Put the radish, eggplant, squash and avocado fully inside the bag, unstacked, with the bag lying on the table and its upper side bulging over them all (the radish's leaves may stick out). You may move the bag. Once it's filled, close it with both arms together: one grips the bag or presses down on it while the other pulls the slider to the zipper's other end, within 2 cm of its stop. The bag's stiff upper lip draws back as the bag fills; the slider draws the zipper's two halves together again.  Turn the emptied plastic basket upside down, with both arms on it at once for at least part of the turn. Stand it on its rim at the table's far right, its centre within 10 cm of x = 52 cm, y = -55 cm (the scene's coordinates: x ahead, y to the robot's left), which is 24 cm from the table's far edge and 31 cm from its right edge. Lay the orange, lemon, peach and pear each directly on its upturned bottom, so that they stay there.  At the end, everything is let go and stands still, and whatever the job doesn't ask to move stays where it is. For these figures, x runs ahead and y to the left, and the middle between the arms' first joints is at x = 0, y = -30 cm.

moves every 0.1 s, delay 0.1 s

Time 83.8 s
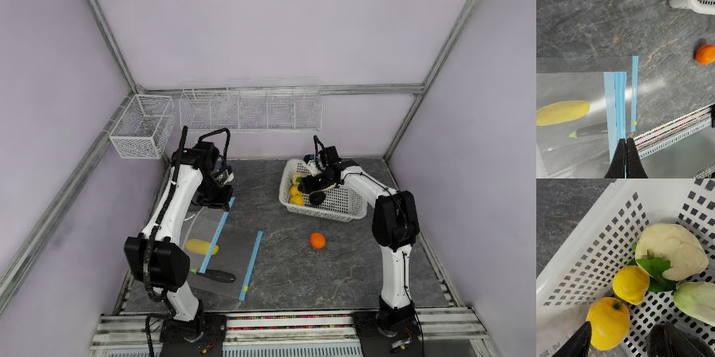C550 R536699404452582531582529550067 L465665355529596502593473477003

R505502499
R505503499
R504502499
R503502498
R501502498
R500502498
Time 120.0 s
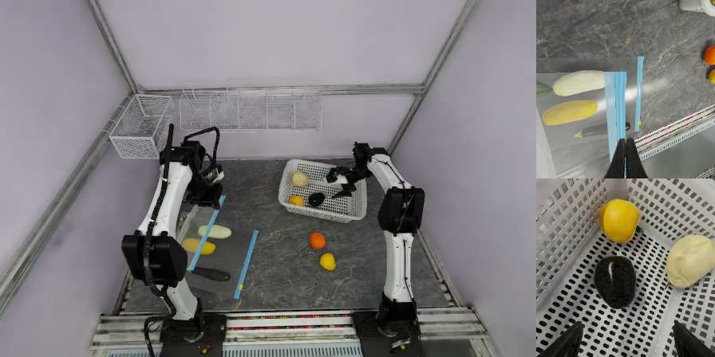C550 R563700403438578504474475593083 L457665357529596502593472477003

R497503487493499506500
R496501487493499506500
R495500487493499506500
R495501487492499505500
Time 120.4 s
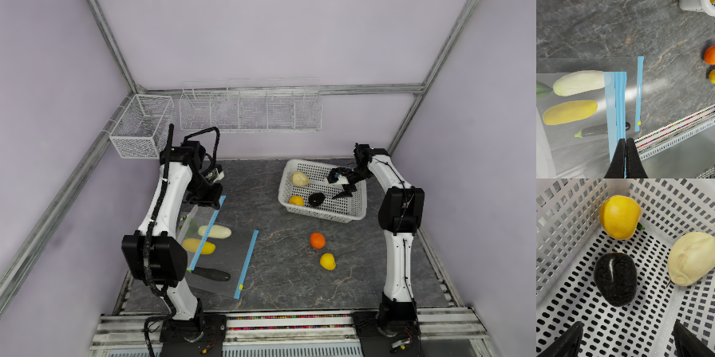C550 R564701403437578503474475593083 L457665357529596502593472477003

R495501487492499505500
R496501488493500504500
R498501491495500503500
R499501494497500502500
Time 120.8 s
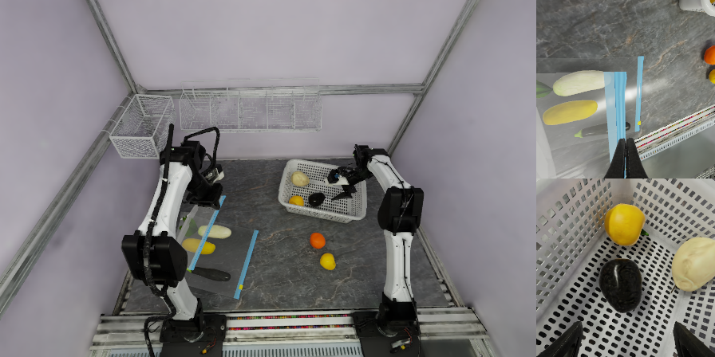C550 R563701401435576500474478594083 L457665357529596502593472477003

R500502495
R500502497
R500502498
hold
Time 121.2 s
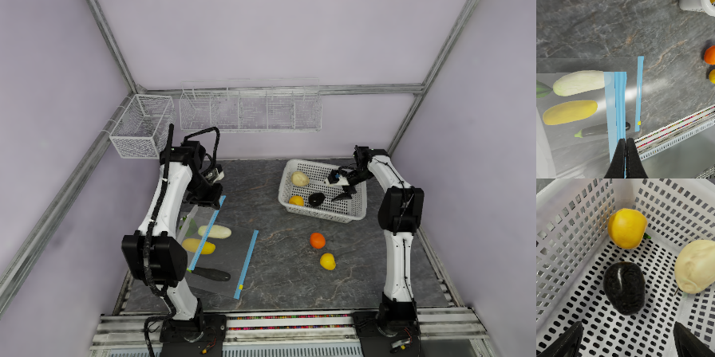C550 R562701400434575498474480594083 L457665357529596502593472477003

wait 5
R490511500 L497501501
R481523500501499500500 L495502502
R478526502 L494503502
R473520506505499500500 L492504503
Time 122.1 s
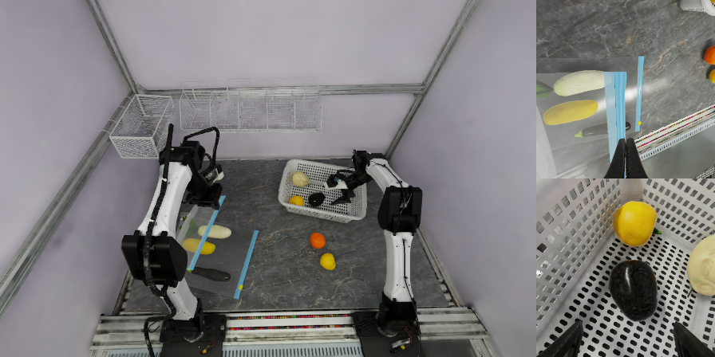C550 R561708398434575495474484595083 L456666357529596502593472477003

R472516509506499500500 L491504503
R474516509505500500500 L489505503
R477514510505501500500 L489505503
R484509509504502500500 L493505503
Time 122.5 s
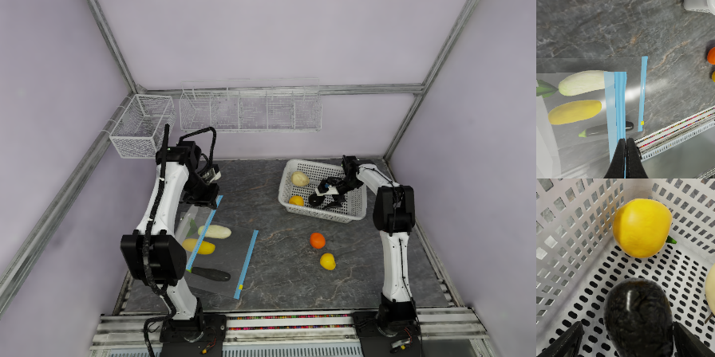C550 R554714398434575495472481594083 L453666357529596502593473477003

R490505508503502500500 L496504502
R493502508502502500495 L499504501
R493502506502501500495 L499503501
R493503505501501500492 L499503501
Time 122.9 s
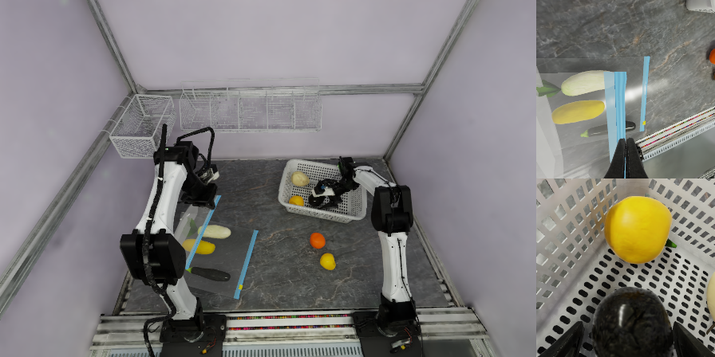C550 R552716399434575497473479594079 L452666358529596502593473477003

R493502504501500500492 L499503501
R493502502501500500492 L499503501
R494503502501500500492 L500503501
R494503502500500500492 L500502501
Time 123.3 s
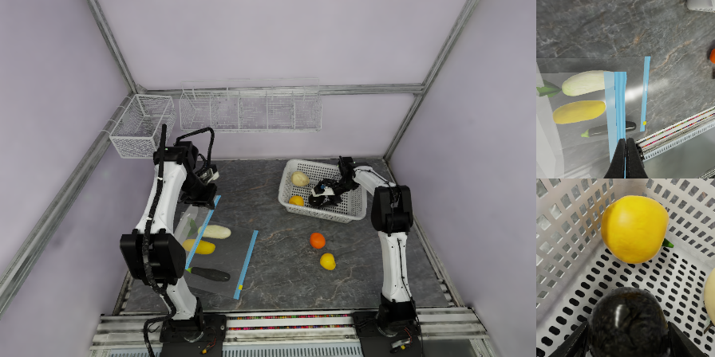C550 R551716399433575498473479594067 L452667358529596502593473477003

R494502502500500500492
R495501502500500500492
R497500503501500500492
R498501502501500500492
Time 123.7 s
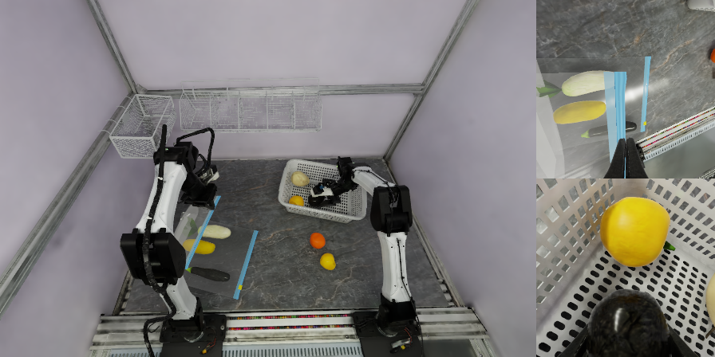C550 R550716399433575498473479594060 L452667358529596502593473476003

R499500502501500500492
R499500502500500500495
R500500501500500499495
R500488501500500500506
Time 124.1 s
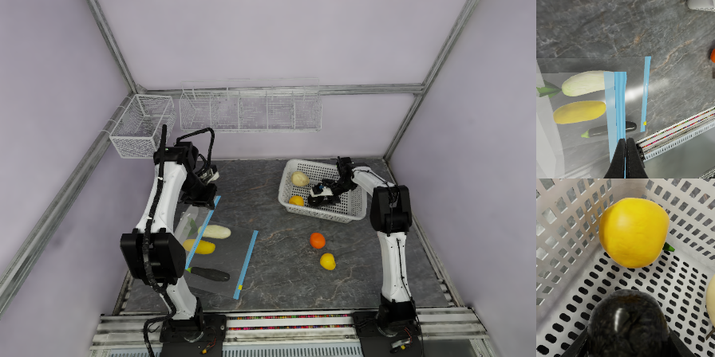C550 R550716399433575498473479594058 L452667358529596502593472476003

R501478500
R501471500
R501475498
R502475496
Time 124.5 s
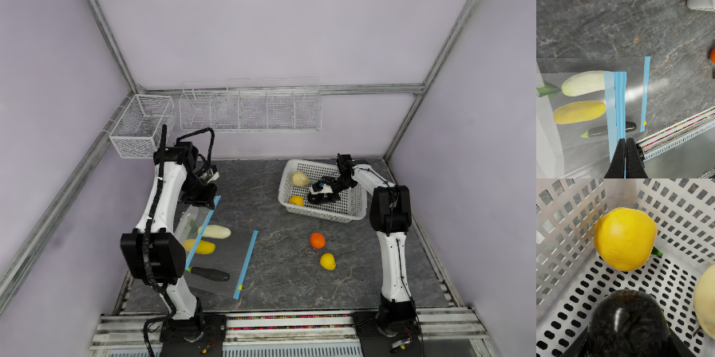C550 R549713401433574498473478594058 L452667358529596502593472476003

R502474496
R502471498
R502472498
R502474497
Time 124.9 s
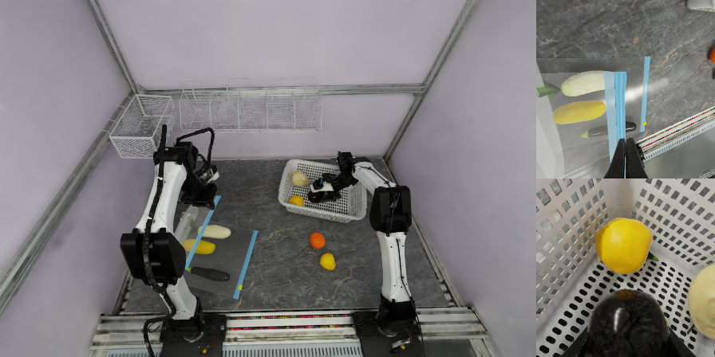C550 R549709400433575497473480594058 L452667358529596502593472477003

R502474497
R502472498
R502471499
R502474498
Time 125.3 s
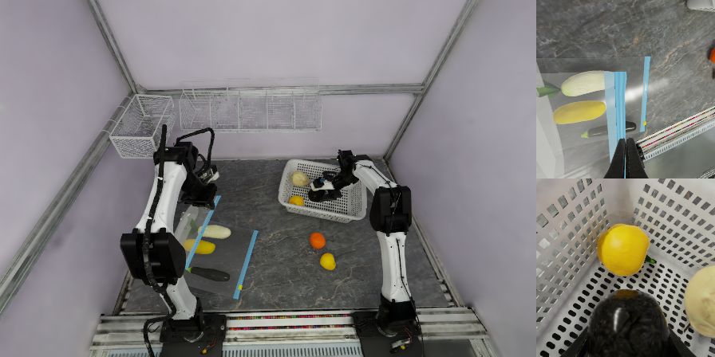C550 R549707400433575496473481594058 L452667358529596502593472477003

R502477498
R502480498
R502480499503500500500
R502479499503500500500
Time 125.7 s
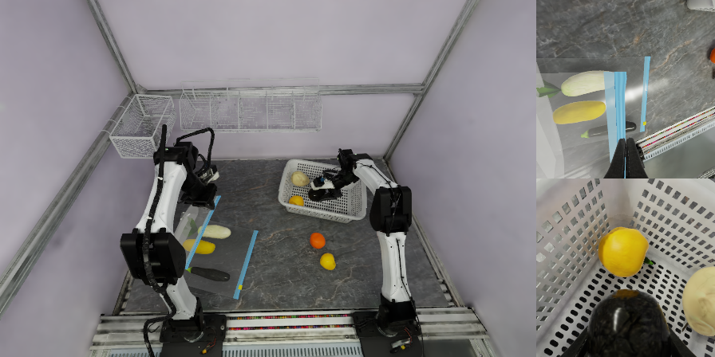C550 R549706400433575496473481595058 L452667358529596502593472477003

R502480500504500500500
R502481500504500500500
R502483500504500500500
R501488500
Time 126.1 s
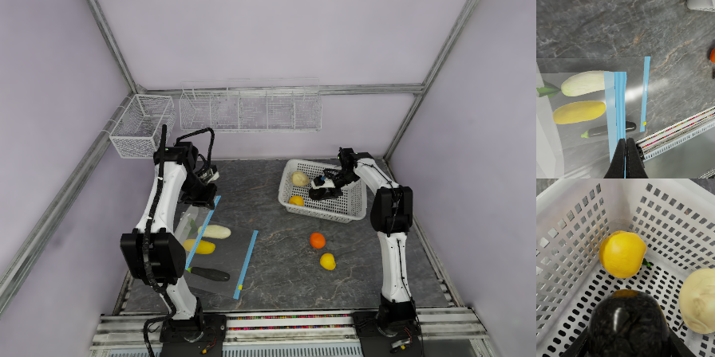C550 R549702400433574497473479594058 L452667358529596502593472477003

R501496500
R502503500
R501505500
R501505500
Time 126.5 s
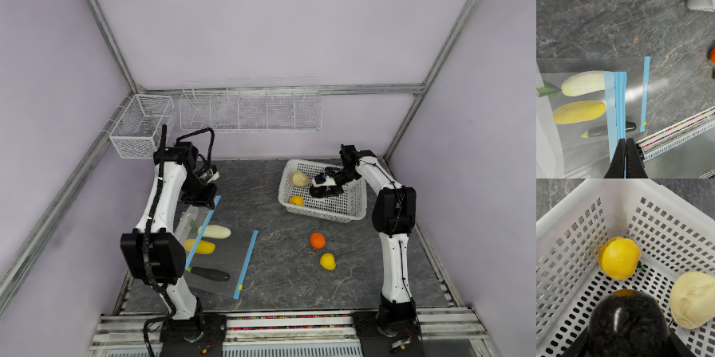C550 R549700400433574499473478594058 L452667358529596502593472477003

R501505500
R501505500
R501505500
R501505500
R501505500
R501504500
R501484499498507495500
R501462499497514491500
R489451486497519491500
R475440475501521492500
R466449466503518495500
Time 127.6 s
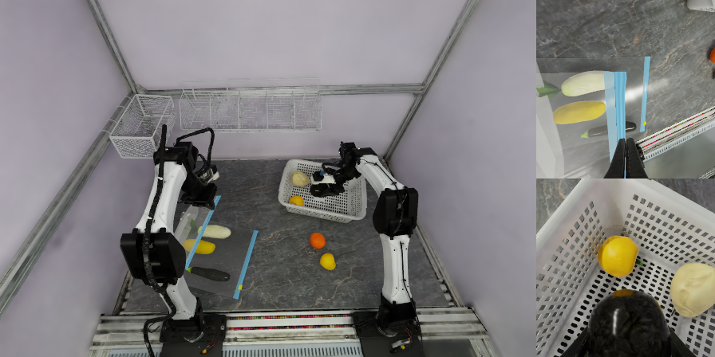C550 R549695397439580502482484597058 L452667358529596502593472477003

R464465469504516498500
R469484478504515500500
R472495483503515500500
R471494484504515501500
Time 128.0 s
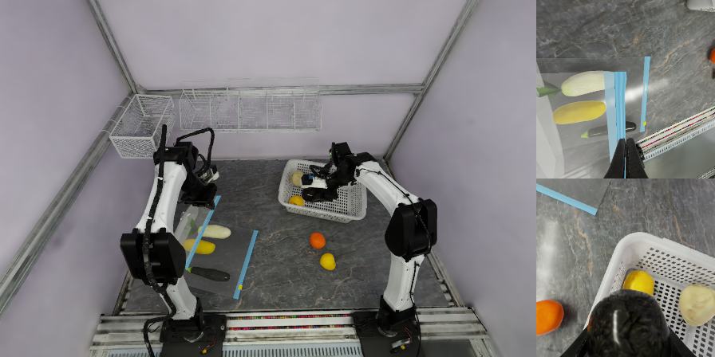C550 R538685382443582509492484598058 L452667358529596502593472477003

R468487483507514502500
R476483492508511503500
R477482493508511504500
R475484492508512504500
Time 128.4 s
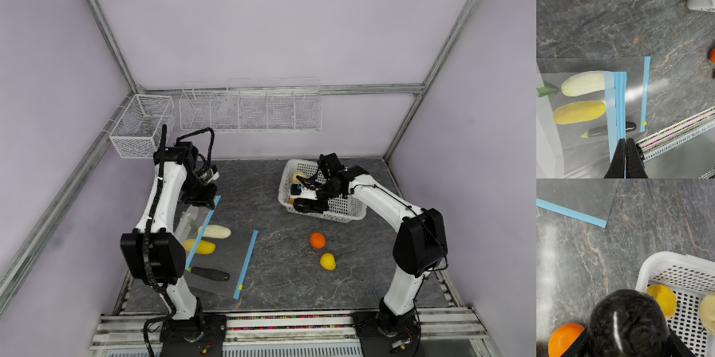C550 R529685373446583513500484599058 L452667358529596502593472477003

R471487483507512503500
R474485489507509504500
R474482491507510505500
R474483490507512505500
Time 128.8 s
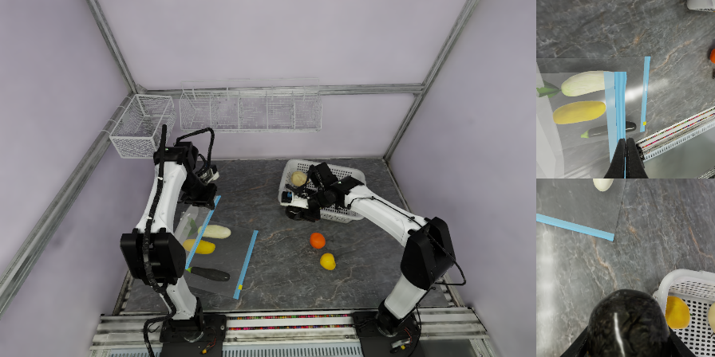C550 R522684365447583518505482598058 L452667358529596502593472477003

R471485484507513504500
R475484488507509505500
R475484490507511506500
R474485490507513507500
